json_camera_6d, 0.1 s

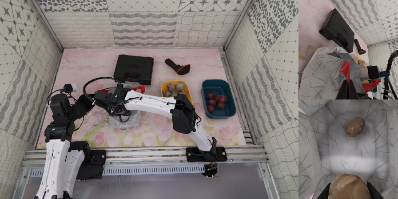R -140 54 891, -8 14 99, 100 -1 8, 50. L -247 -15 815, 45 -52 72, 58 -44 -68, 4. Camera 925, 1 -49 -87
{"right": {"position": [-0.140, 0.054, 0.891], "rotation": [-0.026, -0.989, 0.143, 0.996, -0.014, 0.085], "gripper": 0.050}, "left": {"position": [-0.247, -0.015, 0.815], "rotation": [-0.678, -0.729, -0.101, 0.580, -0.444, -0.683], "gripper": 0.004}}

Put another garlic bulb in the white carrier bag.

{"right": {"position": [-0.140, 0.045, 0.898], "rotation": [-0.019, -0.995, 0.101, 0.997, -0.011, 0.076], "gripper": 0.062}, "left": {"position": [-0.247, -0.014, 0.815], "rotation": [-0.678, -0.728, -0.101, 0.580, -0.445, -0.683], "gripper": 0.000}}
